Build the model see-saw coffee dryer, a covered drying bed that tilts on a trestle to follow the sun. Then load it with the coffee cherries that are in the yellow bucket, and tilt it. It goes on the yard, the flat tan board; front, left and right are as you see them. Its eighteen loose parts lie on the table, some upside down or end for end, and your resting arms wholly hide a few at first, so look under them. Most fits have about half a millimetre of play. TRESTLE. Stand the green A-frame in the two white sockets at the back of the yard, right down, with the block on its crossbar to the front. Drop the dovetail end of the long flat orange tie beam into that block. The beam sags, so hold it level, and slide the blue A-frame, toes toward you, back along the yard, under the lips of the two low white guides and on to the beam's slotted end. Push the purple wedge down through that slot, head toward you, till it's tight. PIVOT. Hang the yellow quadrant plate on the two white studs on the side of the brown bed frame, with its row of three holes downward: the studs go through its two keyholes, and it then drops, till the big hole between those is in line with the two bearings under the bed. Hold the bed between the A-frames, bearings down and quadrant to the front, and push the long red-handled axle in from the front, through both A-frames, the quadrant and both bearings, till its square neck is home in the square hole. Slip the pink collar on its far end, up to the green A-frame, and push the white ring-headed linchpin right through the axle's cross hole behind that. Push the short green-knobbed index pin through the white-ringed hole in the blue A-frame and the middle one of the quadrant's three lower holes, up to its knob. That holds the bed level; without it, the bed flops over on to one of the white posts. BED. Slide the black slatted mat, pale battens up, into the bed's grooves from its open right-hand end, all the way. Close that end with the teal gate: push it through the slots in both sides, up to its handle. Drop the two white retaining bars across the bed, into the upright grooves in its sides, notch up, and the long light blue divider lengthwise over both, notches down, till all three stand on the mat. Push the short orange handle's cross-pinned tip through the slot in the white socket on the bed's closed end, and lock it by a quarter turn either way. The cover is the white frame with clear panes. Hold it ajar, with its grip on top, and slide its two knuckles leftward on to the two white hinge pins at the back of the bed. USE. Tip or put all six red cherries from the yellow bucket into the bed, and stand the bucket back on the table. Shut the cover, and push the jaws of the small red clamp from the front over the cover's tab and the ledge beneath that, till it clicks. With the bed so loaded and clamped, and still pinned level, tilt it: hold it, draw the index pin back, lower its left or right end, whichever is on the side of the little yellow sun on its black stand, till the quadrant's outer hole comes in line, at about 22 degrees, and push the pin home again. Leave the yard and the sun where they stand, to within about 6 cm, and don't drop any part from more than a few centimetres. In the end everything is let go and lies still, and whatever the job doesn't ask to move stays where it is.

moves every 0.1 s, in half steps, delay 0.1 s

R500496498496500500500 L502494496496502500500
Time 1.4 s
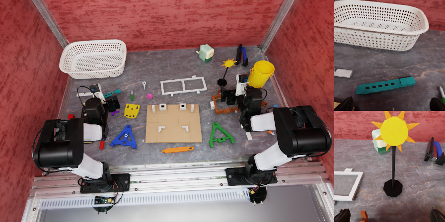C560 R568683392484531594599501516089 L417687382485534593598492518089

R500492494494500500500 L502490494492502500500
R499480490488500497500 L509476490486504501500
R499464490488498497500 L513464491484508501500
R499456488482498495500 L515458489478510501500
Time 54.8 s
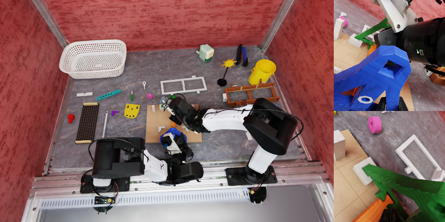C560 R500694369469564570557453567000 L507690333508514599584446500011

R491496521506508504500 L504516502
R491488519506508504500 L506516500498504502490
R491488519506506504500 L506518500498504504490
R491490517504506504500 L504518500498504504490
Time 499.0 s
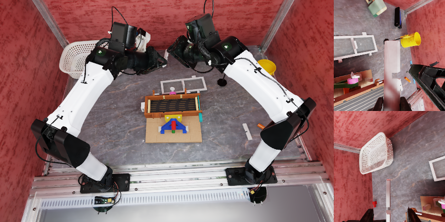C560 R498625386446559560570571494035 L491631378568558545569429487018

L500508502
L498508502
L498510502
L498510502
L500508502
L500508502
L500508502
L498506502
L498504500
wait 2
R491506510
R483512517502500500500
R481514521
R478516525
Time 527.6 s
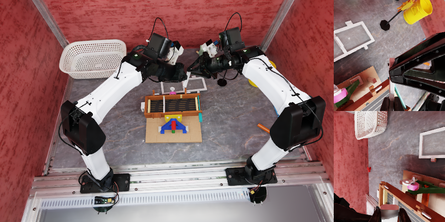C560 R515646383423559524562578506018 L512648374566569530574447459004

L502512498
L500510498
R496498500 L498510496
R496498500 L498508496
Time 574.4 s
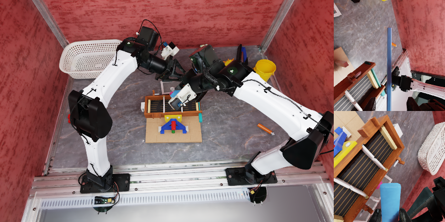C560 R504646358443576532441435548018 L511645372585552494549416475035

L512516507
L512516505
L508514506
L508514506
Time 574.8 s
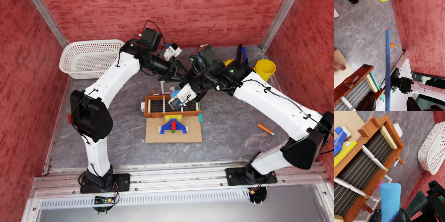C560 R504646358444576532441435548018 L513646372586551494549416475035

L506514506
L504514506
L500514504
L498512506
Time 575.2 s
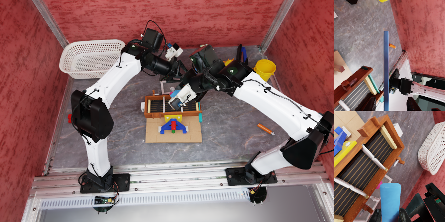C560 R504646358444576532441435548018 L514646372586551494548416474035

L494512506
L494512506
L496510506
L496506506
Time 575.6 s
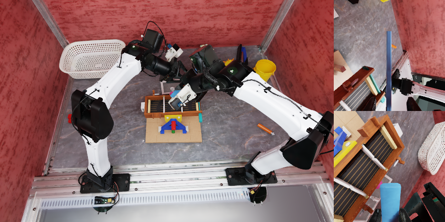C560 R504646358444576532441435548018 L514647372585552494549417475035

L496504506
L496504504500498502465
L498502502500498502465
L498500500500500500486
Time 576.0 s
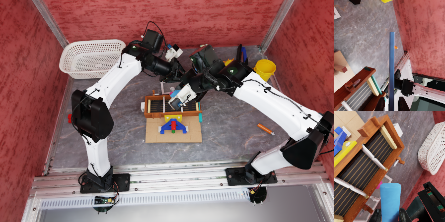C560 R504646358444576532441435548018 L514648372585552495550417475010

L498498500500500500495
L498498500500500500495
L500498498500500500495
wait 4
R500502500500500500525 L500500500
R500502502500500500525 L500500502
R500502502500500500521 L500498502
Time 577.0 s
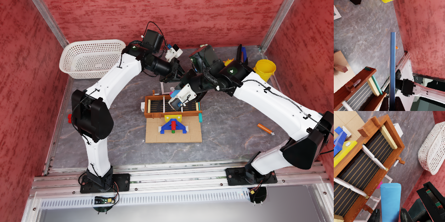C560 R504646358444576532441436548021 L514648372585553495550417475006

R498496502 L500498500
R504486498
R512476493
R523462487
R529446484
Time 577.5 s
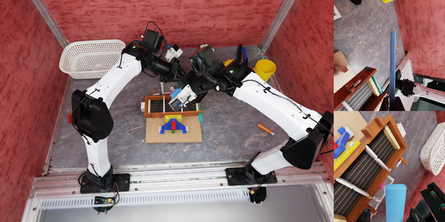C560 R505647357445577531440437549042 L514648373585553495550417475005

R535430486498506508500
R539428486493512512500
R534442494481524517500 L498484494506504500495
R532458500471534520500 L499468490512508501495
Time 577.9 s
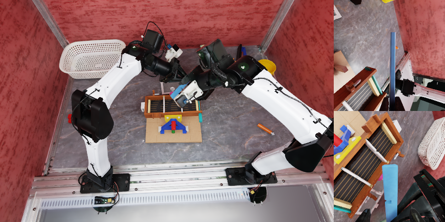C560 R510640357445577533444437553042 L514648373585553495550417475005

R533470514462546526500 L493464482524516505495
R537474522458552530500 L489466475538522508495
R542478531456558533500 L482486467547530513495
R544478533454562535500 L478500459553536517495
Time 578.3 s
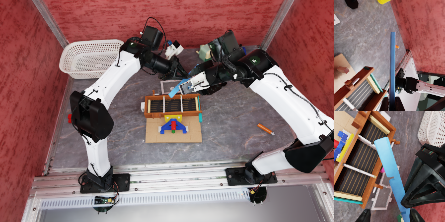C560 R516637360445576534465442573042 L513645372583555496550421464005

R550482533454564537500 L473502454563544520495
R554482535452566537500 L467508452569550522495
R562486534452568537500 L463518454571556526495
R564488532452568537500 L463526456572558528495
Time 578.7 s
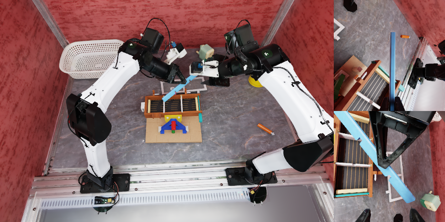C560 R525636366446576537497454589042 L510646367578562496547436439005

R569492526452568535500 L464530460568560530495
R571496522454568535500 L464532464564560530495
R571498516454566535500 L468528470558556530495
R573502512454566537500 L469530474554554527495
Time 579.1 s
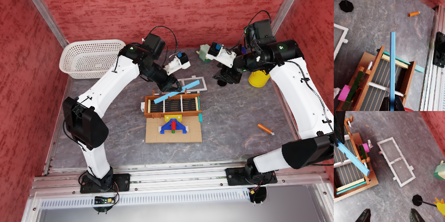C560 R540636373450577541541479589042 L506652362567574498531469410005

R574506504452566537500 L475530477547548525495
R572510500452566537500 L481528481541544522495
R569516492450566537500 L487532487531532516495
R565522488450566537500 L492536492523524511495
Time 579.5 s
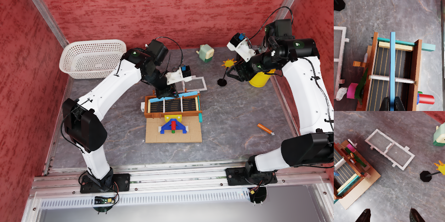C560 R555637374454578542572505569042 L503659359557582499512491401005

R557528481452560535500 L494534496516516505495
R549536479452554533500 L500526500514510501495
R535542478456546529500 L502510502512506499495
R525542479460538528500 L504496502510504497495
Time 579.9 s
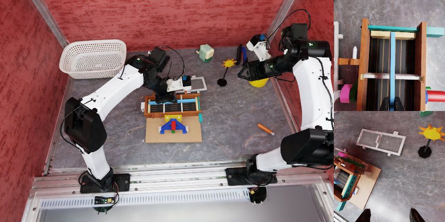C560 R565640373457580541587526542042 L502666358553585499505495400005

R511544483471528522500 L504484500510504497495
R505542488477520517500 L502482498508504496495
R498528494487510513500 L500484496506504496495
R498506502497504510500 L500484494506502498495
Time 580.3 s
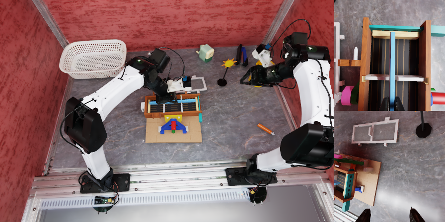C560 R569648370456583533590540519042 L502667359554584500505497400005

R498496506502502506500 L500486494
R496494506504500506500 L500492496
R494494504502500506500
R494494504 L498506500
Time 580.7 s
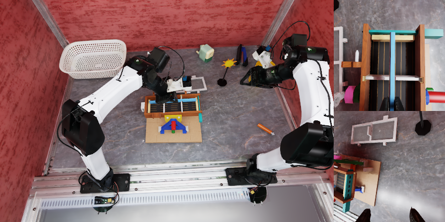C560 R570649370455583533589541517042 L502664359555584502504500400005

R496496502 L498506500
R498496502 L500504502
L500502502
hold
